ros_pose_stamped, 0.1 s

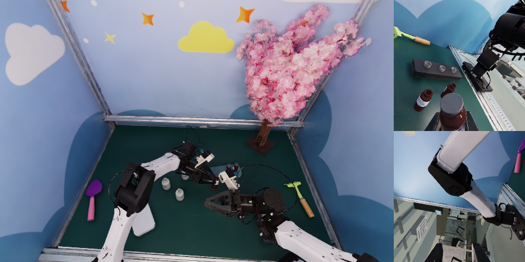R 172 -41 278, 0 99 11, 13 11 -99, 31. L 324 -79 138, -48 -87 -7, -74 36 56, 25. Camera -56 -1 860, 68 0 -73, -1 -100 0
right_pose: {position: {x: 0.1721, y: -0.0412, z: 0.2778}, orientation: {x: -0.665, y: -0.043, z: -0.050, w: 0.744}}
right_gripper: {position: 0.0310}
left_pose: {position: {x: 0.3237, y: -0.0788, z: 0.1377}, orientation: {x: 0.542, y: -0.493, z: 0.158, w: 0.662}}
left_gripper: {position: 0.0246}

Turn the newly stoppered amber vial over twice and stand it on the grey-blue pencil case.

right_pose: {position: {x: 0.1721, y: -0.0412, z: 0.2776}, orientation: {x: -0.666, y: -0.042, z: -0.049, w: 0.743}}
right_gripper: {position: 0.0316}
left_pose: {position: {x: 0.3320, y: -0.0824, z: 0.1478}, orientation: {x: 0.379, y: -0.631, z: 0.345, w: 0.582}}
left_gripper: {position: 0.0000}
